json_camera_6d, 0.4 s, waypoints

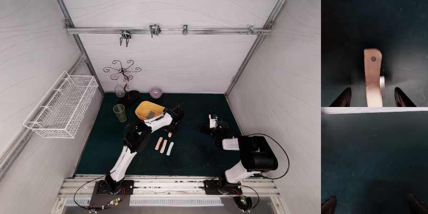R 334 130 951, -17 -34 92, 98 -4 17, 94. L 76 176 956, 5 50 87, 93 30 -23, 60. Camera 872, 1 -64 -77
{"right": {"position": [0.334, 0.130, 0.951], "rotation": [0.025, -0.940, -0.341, 0.985, -0.036, 0.172], "gripper": 0.094}, "left": {"position": [0.076, 0.176, 0.956], "rotation": [0.376, -0.813, 0.444, 0.925, 0.303, -0.229], "gripper": 0.060}}

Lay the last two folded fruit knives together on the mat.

{"right": {"position": [0.334, 0.129, 0.951], "rotation": [0.025, -0.940, -0.341, 0.984, -0.036, 0.172], "gripper": 0.094}, "left": {"position": [0.076, 0.124, 0.908], "rotation": [0.373, -0.824, 0.426, 0.926, 0.298, -0.232], "gripper": 0.060}}
